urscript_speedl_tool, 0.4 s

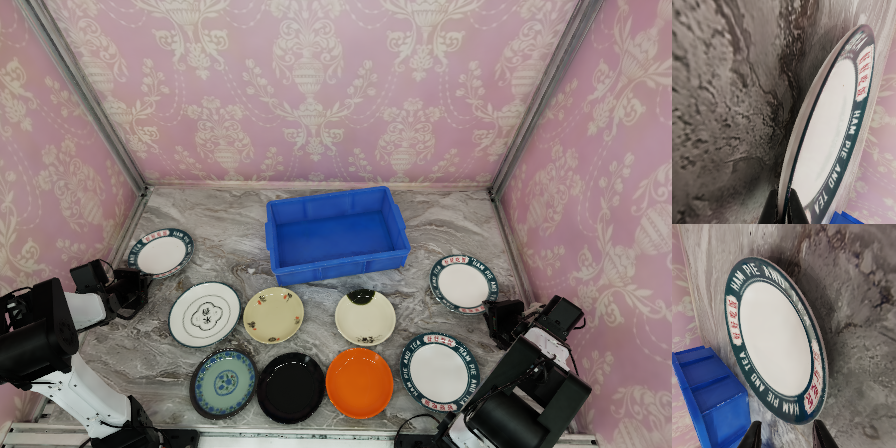R 354 817 390, -18 65 74, 14 76 -63, 31. L -508 862 508, 11 63 77, 6 -78 63, 6. Camera 886, -1 78 62, 100 1 0

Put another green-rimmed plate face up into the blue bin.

speedl(in_tool([0.000, 0.000, 0.000, 0.00, 0.00, 0.00]), a=5) # right
rq_move(176) # right
speedl(in_tool([-0.061, 0.127, -0.091, 0.01, -0.09, 0.07]), a=5) # left
rq_move(255) # left
